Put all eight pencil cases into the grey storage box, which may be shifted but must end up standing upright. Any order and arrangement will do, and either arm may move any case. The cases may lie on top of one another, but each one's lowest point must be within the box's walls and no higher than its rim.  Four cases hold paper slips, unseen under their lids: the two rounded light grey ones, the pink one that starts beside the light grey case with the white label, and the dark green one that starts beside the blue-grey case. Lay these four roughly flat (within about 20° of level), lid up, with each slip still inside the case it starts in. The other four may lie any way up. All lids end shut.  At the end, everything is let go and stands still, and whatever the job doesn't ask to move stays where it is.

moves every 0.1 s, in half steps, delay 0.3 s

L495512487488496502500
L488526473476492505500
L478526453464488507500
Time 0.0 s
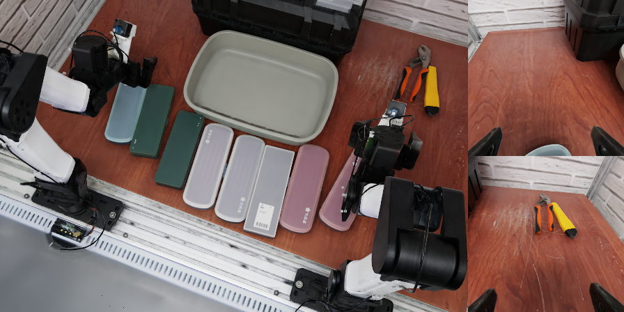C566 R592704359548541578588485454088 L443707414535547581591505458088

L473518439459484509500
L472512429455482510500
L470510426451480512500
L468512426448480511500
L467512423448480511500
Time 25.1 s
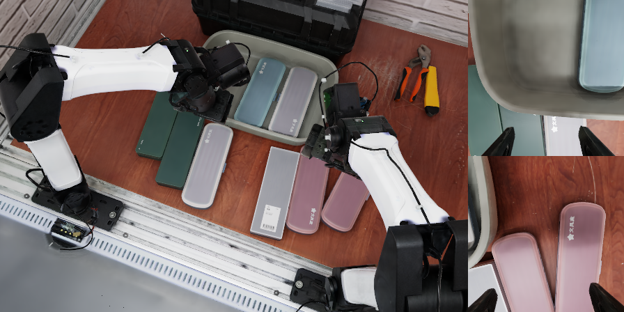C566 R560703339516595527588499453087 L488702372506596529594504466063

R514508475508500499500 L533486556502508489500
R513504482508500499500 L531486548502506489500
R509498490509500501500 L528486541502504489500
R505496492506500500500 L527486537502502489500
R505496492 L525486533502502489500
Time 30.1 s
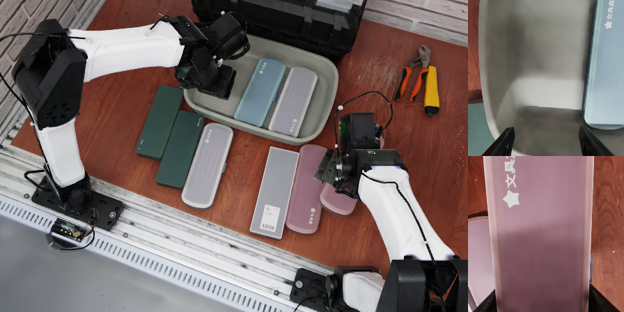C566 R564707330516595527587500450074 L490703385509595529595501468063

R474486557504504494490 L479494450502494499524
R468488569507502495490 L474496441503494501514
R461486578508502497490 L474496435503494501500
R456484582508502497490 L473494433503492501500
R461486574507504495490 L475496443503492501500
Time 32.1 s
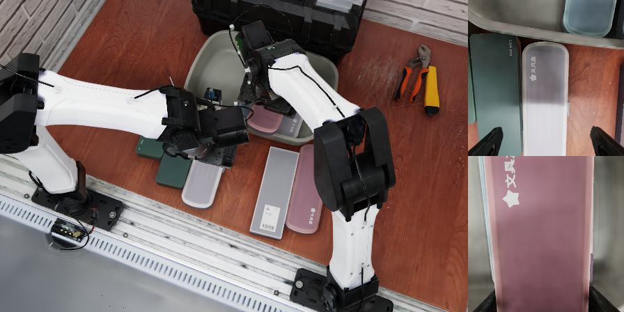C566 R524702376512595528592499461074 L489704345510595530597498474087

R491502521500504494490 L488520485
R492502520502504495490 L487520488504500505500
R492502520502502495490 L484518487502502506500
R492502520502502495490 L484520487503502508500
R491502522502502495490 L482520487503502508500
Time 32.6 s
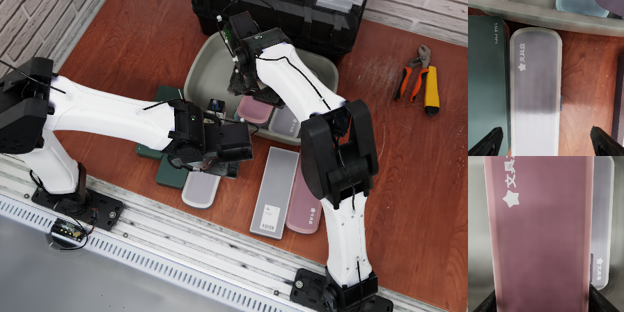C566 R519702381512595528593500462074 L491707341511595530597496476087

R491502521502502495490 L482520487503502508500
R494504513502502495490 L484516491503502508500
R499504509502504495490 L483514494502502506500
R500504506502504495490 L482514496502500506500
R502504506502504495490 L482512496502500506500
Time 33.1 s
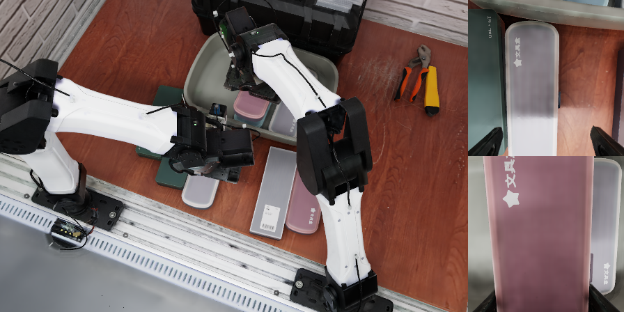C566 R517702384511595529593500463074 L491708339511595530597497474087

R503504508502504495490 L481512494503500508500
R503504508502504495490 L483510495502500506500
R502504506500504496490 L489506498
R500504506 L492504501
R501500504 L496500501
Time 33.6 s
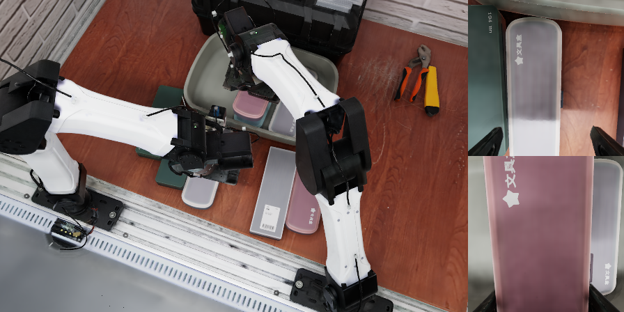C566 R517702384512595529593500463074 L490709339510595530597498474087

hold
hold
hold
hold
hold
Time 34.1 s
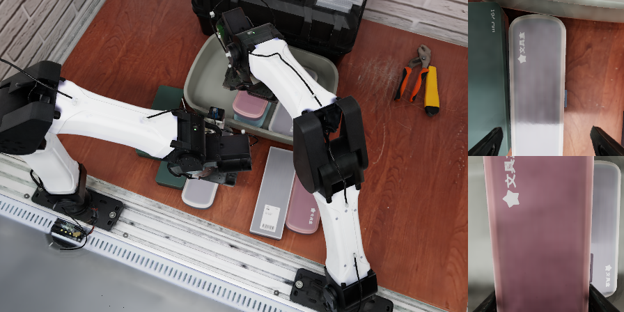C566 R517702385514595529592498461074 L490710338509595531597499474087

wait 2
L511512494501502497500
L521526488500504494500
L517540489
L511550494499502498500
L506540498
L506530498499500498500
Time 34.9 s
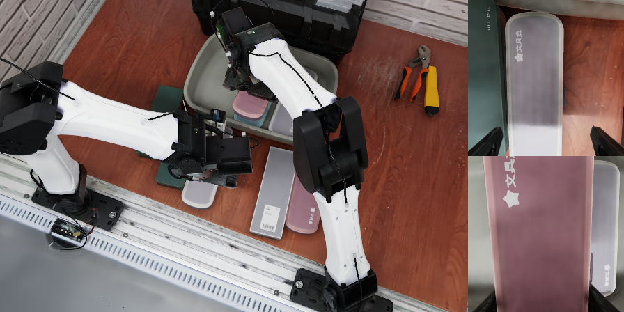C566 R517702385514595529592498461074 L490712338510595531596499473087

R502506516 L503512503
R505514532502502499490 L500502506500502496500
R505534532 L481500511
R509554518 L466500512499500496500
R511550507 L474494512
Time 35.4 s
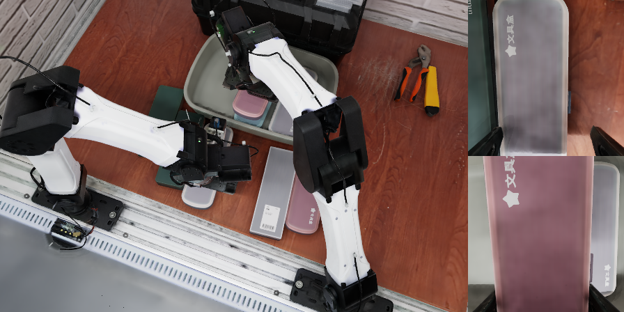C566 R517702386514594530592499461074 L490718337509595531596500473087

R508550504497498499490 L491488510500500494500
R506550504 L504490505
R505546502 L503494503
R504546500 L505502502
R503542501 L507508502
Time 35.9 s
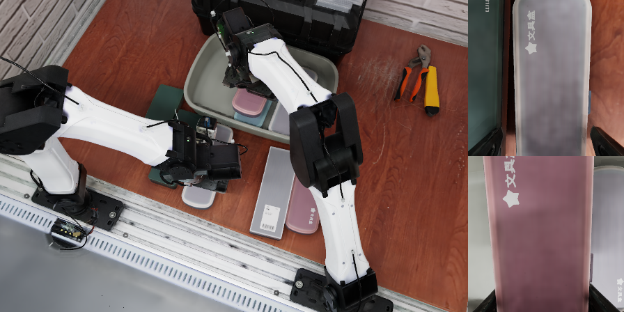C566 R517706389514594531592500460074 L485718338509595531596500473087

R502542499 L509512501
R503540497 L510512498
R502540495 L506516500
R502540495 L502520499
R500538496 L500522500499502503500
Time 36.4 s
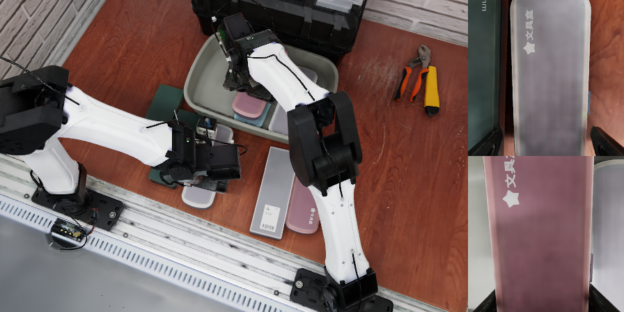C566 R517710390514594531592500460074 L485719338510594531596498473087

R500536494 L502518499
R499534492 L502514499500502504500
R499528492 L502512499
R502526493 L502510499
R504526492 L504506499
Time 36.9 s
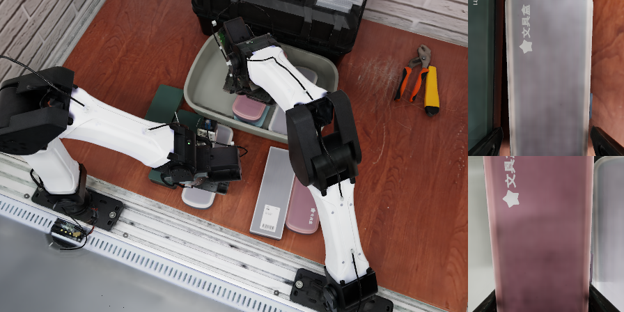C566 R517713390514594531592500460074 L485721338510594531596498473087

R504526492 L504504499
R504526492 L504504500
R502522493 L504504500
R501514497 L504502500
R499504498 L506498500
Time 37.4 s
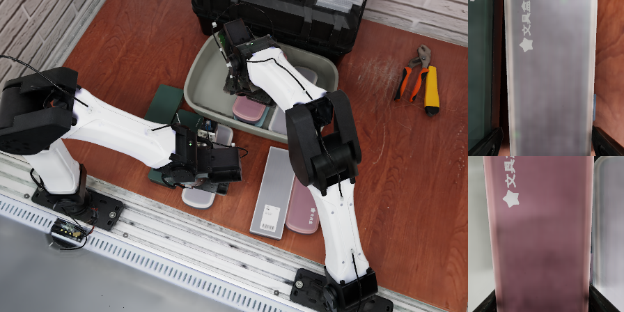C566 R517714389514594531592500460074 L485722338509595531596500473087

L506496500
L506498500
L504498500
hold
hold
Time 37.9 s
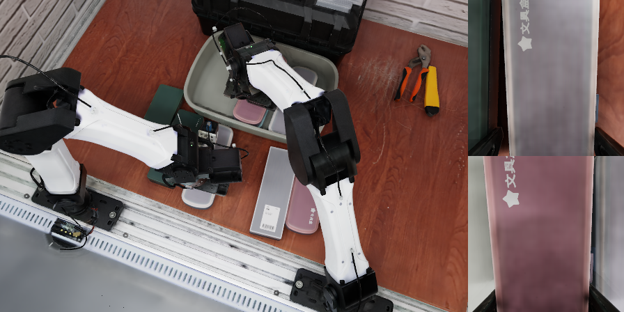C566 R517717389514594530592499461074 L485722338508595531596501472087

hold
R500498500500500500514 L502498499499500498476
R500498500500500500514 L502498499499500498476
R500498500500500500511 L502500499499500498486
L500500500500500500489
L500500500500500500489
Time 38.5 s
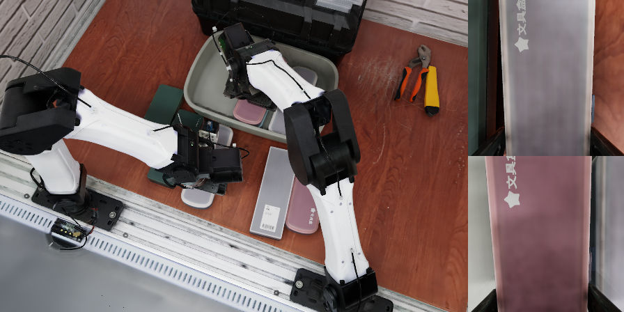C566 R518717389514594530592498461081 L486722338509595531596500472075

L499500498500500500489
R499468498 L484490485501496502490
R500438496 L468480471502494506490
R501438497 L467480474502494506490
R513418489503498503500 L473442474503496503490
R526406473 L480406480503496503490
R538408454506496504500 L491386486504498499490
R547420442510494505500 L495384493503500497490
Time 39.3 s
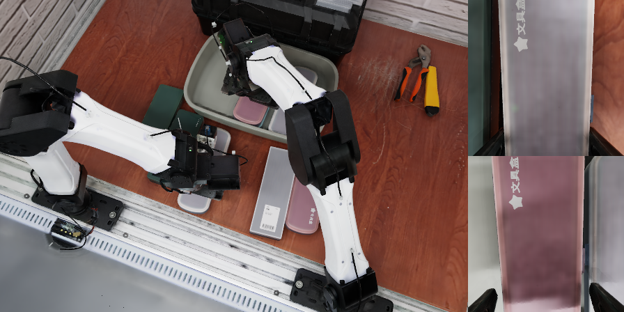C566 R518713388515595529592498461087 L484721335507595531596502472074

R545446443511494507500 L484408502
R538468447510494505500 L480440514504502505490
R533478450508494505500 L483462523502506506490
R536484442508494504500 L490470531503510501490
R526480461508496505500 L495474527502508499490
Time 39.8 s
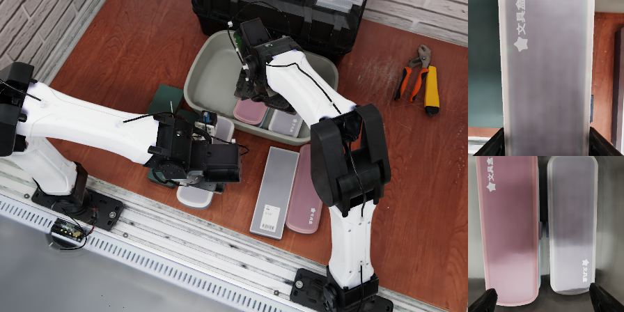C566 R526703377513595530593498463087 L486702332512594530596497471074

R526476461508498505500 L497480544501510497490
R525478459508496505500 L496488563501510497490
R533484439506496504500 L493496584501512497490
R524484455506496504500 L496498559501512497490
R520482461508498504500 L501500555501514497490
